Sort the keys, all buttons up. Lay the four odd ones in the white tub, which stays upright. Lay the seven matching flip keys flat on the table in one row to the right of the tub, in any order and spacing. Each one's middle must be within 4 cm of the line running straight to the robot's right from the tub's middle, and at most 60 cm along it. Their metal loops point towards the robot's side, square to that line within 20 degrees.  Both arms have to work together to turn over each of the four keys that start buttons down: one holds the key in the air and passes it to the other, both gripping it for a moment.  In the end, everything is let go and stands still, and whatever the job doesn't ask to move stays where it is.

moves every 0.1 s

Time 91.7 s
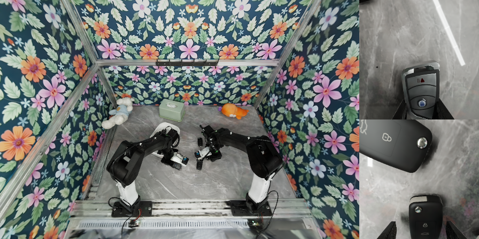C550 R553719349501600499476501597054 L497711335529594482457496410033

R499509504 L488434528501469505490
R499509503 L482454544501455505490
R500509502 L477472555501447505490
R500508502 L474484558500443504490
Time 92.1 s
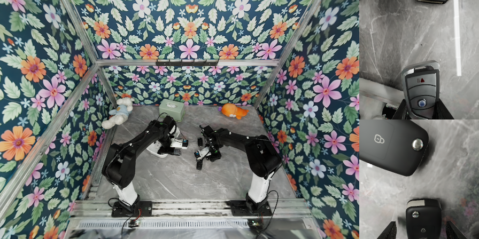C550 R553720350501600499476501597054 L495696347532595495489498401033

R500504502 L476489562500442503490
R500502501 L479491568502442500490
L481492574506442497490
L484511567508452496490
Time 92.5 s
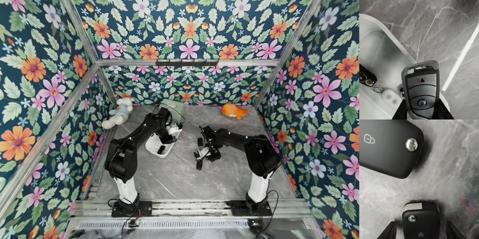C550 R553721350501600499477501597054 L487694368528595513548498413033

L487530559509462495490
L491544539507477497490
L493552522505488499490
L495543513505494500490
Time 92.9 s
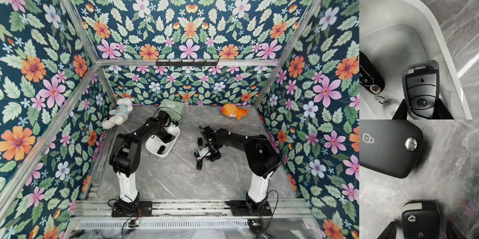C550 R553721350501600499477501597054 L485707375525595519567497425033

L497533513506497500490
L497524513506497501490
L496522510505498501490
L495515508504498501490
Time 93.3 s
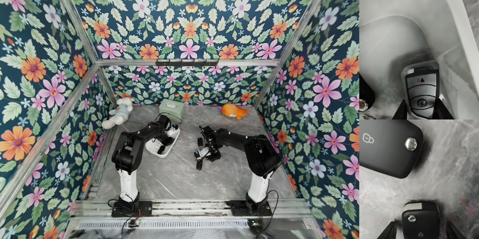C550 R553721350501600499477501597054 L485717375525595519568497426033

L495509507504498501490
L496503508504498501490
L496502508504498501490
L495502506503498501490
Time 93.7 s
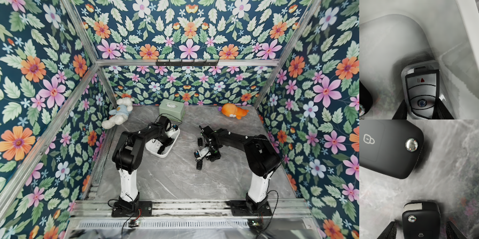C550 R553721350501600499477501597054 L485718376525595520568497427033

L495502506503498501490
L495502505503499501516
L496501503502499501516
L497500502501499501512
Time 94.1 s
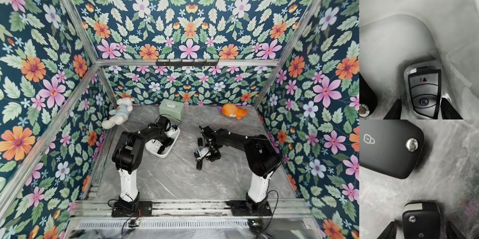C550 R553721350501600499477501597054 L484719377524594522569499427047

hold
hold
hold
hold
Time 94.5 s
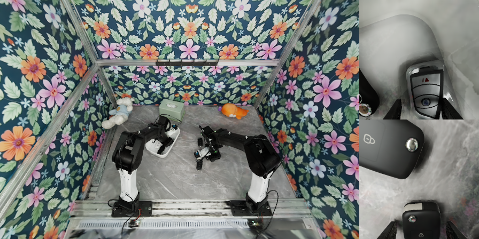C550 R553721350501600499477501597054 L484719377524594523569500428047

R500500500500500500462 L500492499
R500499500500500500462 L500486499
R500499500500500500479 L496467492497500501500
R500499500500500500484 L493447487495499501500
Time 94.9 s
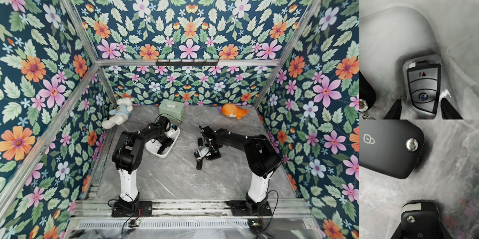C550 R553721350501600499477501597033 L483717375522596519569498428047

R500492500500500500484 L500426485496494501500
R500485500500500500484 L508416484497489500500
R506465499499506500490 L528440471495482500509
R511445500499511499490 L546469458491478501509
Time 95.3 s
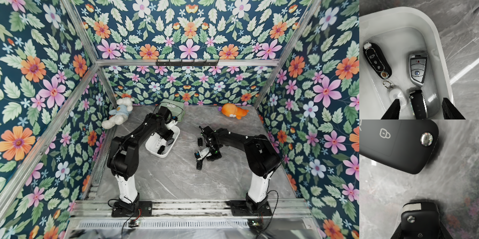C550 R554719348504600496479505598033 L487696373521595522577498436053

R526446516502528501490 L556497446488476503505
R542456527505543502490 L557507447489474504500
R558475530504554501490 L554509453492472505500
R561486529503557501490 L553512456494470506500
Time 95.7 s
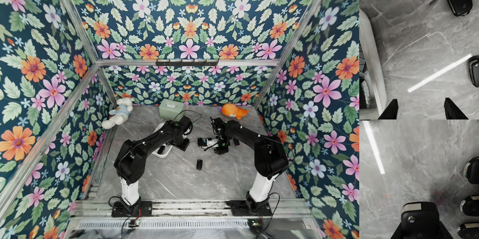C550 R565710354503600496511503599033 L506697357516598515585494448056

R558487530503557501490 L554513458496470506500
R557488533504557501490 L554513457498471506500
R558490535504557500490 L551512461501474505500
R560494533503557500490 L548512465502477504500
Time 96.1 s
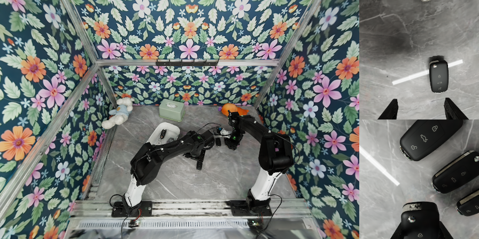C550 R588708364502600496569501572033 L528703340507599514595497470056

R561495533502557500490 L529514478502484504500
R563494534503557500490 L513515489502490504500
R564498538504555500490 L500510498502494503500
R565503539506552500490 L496505503502497503500
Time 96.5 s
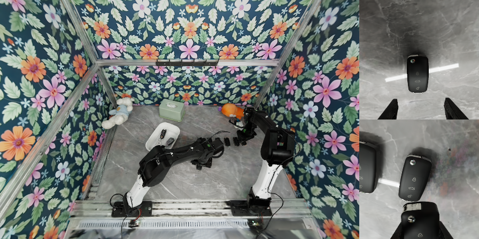C550 R606709373501600496595500530033 L535707335504599515598499479056

R545518530506535500490 L496503502502499503500
R525531520505519500490 L496504501501499503500
R507530511504508501490 L496503500501499503500
R499526506502503501490 L495504500501500503500
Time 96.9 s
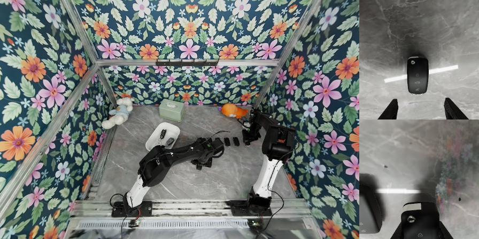C550 R618719377501600495600499502033 L535707336504599516598499480056

R499514507503502501490 L496504500
R500504510504502500490 L496503499
R500499510505501500490 L498502499
R500499510505501500490 L498501499
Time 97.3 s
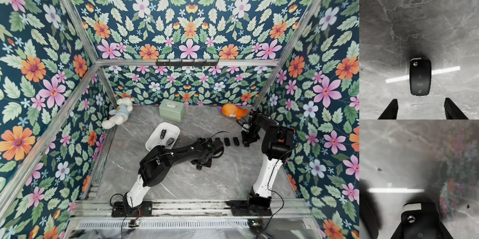C550 R617721376500600494600500502033 L534708336503598517598501480056

R501499510505501500490
R500499510505501500490
R500499509504501500523
R500499508504501500523
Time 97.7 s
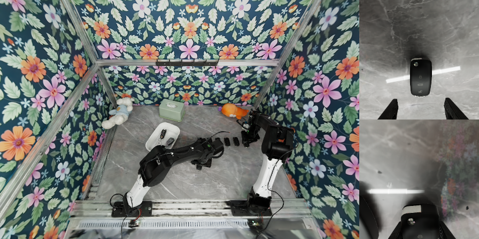C550 R617721378501600496600499501045 L534708336502598517598501480056

R500499507503501500518
R500499502
hold
R500499498
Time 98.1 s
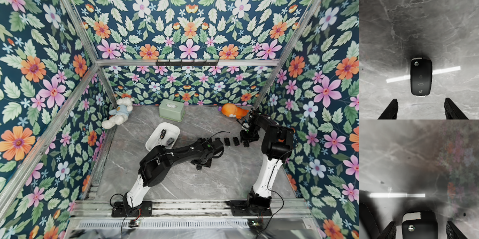C550 R617721379501600499600499500054 L534708336502599517598501480056

R500499498
R500499498
R500499498
hold
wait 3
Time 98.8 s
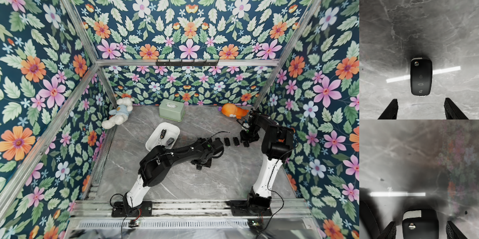C550 R617721379500600498600500500054 L534708336502599517598501480056

hold
R501499501
R501499502
R501499502
R501499502
R501499502
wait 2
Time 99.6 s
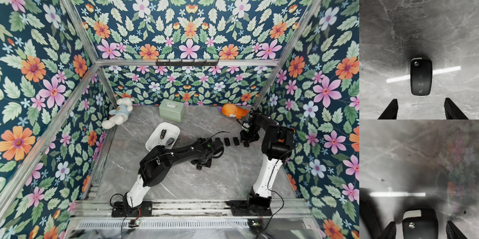C550 R617721379500600498600500500054 L534708336502599517598501480056

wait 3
R500493500 L501507501
R500487500 L502514502499501500500
R499467493498500500500 L504525505500502499500
R497450485496499501500 L508533508501502497500
